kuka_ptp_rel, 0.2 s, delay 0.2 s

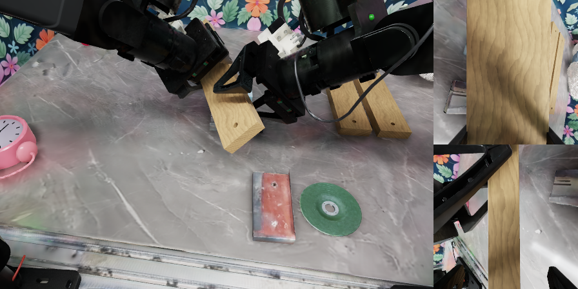R joints 42 84 50 -8 -20 49, 259 4 138, 28 72 -63, 17 -68 -71, 72. L joints -35 86 52 -5 5 -64, 340 45 133, 57 -50 -65, 20 -69 70, 62. Camera -104 28 419, 69 1 -73, 4 -100 2

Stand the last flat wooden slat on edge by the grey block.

R: PTP_REL {A1 0.05, A2 0.09, A3 -0.05, A4 0.20, A5 0.04, A6 0.03}
R: GRIP(71.7)
L: PTP_REL {A1 -0.06, A2 -0.14, A3 -0.11, A4 -0.04, A5 -0.12, A6 0.01}
L: GRIP(20.7)
